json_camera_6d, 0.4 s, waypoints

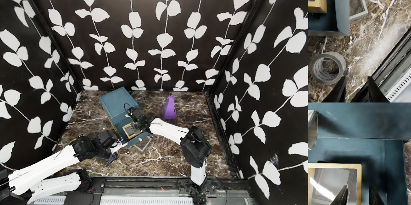R -111 148 881, -33 16 93, 83 -43 37, 34. L -214 288 747, 24 46 85, 60 62 -51, 34. Camera 904, 2 -64 -77
{"right": {"position": [-0.111, 0.148, 0.881], "rotation": [-0.457, -0.890, -0.005, 0.826, -0.426, 0.368], "gripper": 0.034}, "left": {"position": [-0.214, 0.288, 0.747], "rotation": [0.765, -0.632, 0.123, 0.595, 0.622, -0.508], "gripper": 0.034}}

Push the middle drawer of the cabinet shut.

{"right": {"position": [-0.106, 0.127, 0.851], "rotation": [-0.437, -0.897, -0.056, 0.833, -0.428, 0.350], "gripper": 0.034}, "left": {"position": [-0.214, 0.288, 0.747], "rotation": [0.765, -0.632, 0.122, 0.595, 0.621, -0.509], "gripper": 0.035}}
